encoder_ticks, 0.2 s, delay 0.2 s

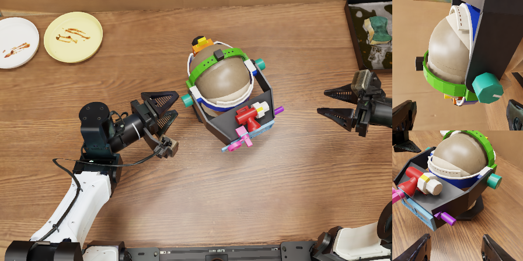R joints -28 95 75 -80 -69 -100, 317 -238 230, 39 84 -37, 91 -42 0, 42. L joints -3 77 31 28 51 100, 337 97 199, 55 -81 -19, -17 12 -98, 75. Camera 36 34 888, 33 1 -94, -3 -100 -3
1733,3130,2903,1140,1266,915,42,2011,2922,2398,2361,2624,3191,75

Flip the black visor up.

1733,3130,2903,1140,1266,915,42,1996,3015,2286,2615,2744,3306,75
